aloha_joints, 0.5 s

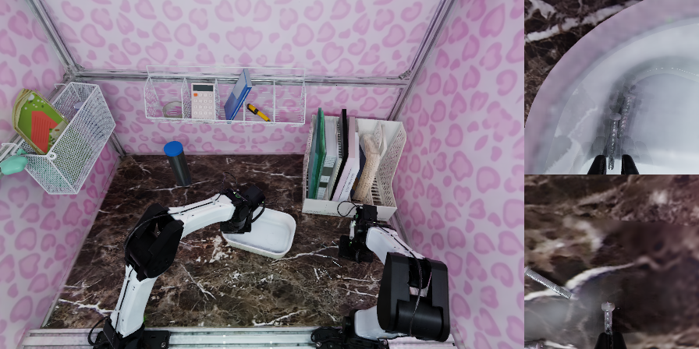R joints -12 84 40 -37 -3 5, 249 -346 22, 17 1 -98, -27 -96 -6, 2. L joints -44 125 94 -52 -16 -43, 351 39 25, 25 13 -96, 4 -99 -12, 13. Camera -107 -46 876, 64 -1 -77, -1 -100 1
[-0.760, 2.189, 1.635, -0.902, -0.271, -0.753, 0.14, -0.203, 1.459, 0.706, -0.643, -0.047, 0.081, 0.03]

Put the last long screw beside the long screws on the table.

[-0.759, 2.194, 1.607, -0.879, -0.275, -0.753, 0.12, -0.199, 1.484, 0.706, -0.636, -0.046, 0.084, 0.00]
